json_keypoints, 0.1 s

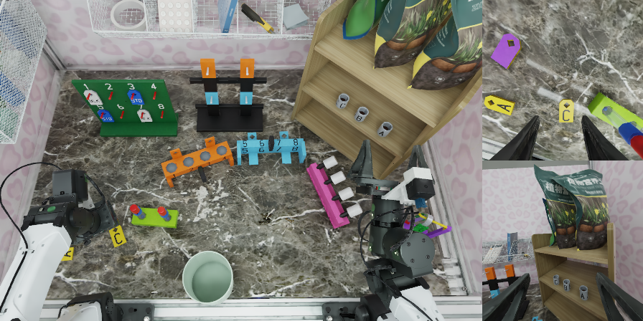R 295 -289 326, 94 -9 34, -6 -99 -11, 94. L 217 343 68, 20 9 -98, 45 -89 1, 57. Camera 21 -1 896, 40 -1 -91, 0 -100 1
{"right": {"points": [182.8, -277.6, 285.8, 298.7, -232.3, 332.5, 291.8, -345.6, 319.9]}, "left": {"points": [192.7, 332.8, 185.5, 234.4, 308.7, 69.1, 200.1, 377.4, 67.9]}}

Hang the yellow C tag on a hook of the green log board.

{"left": {"points": [191.1, 320.2, 178.9, 207.8, 286.0, 59.0, 172.6, 353.1, 58.9]}}
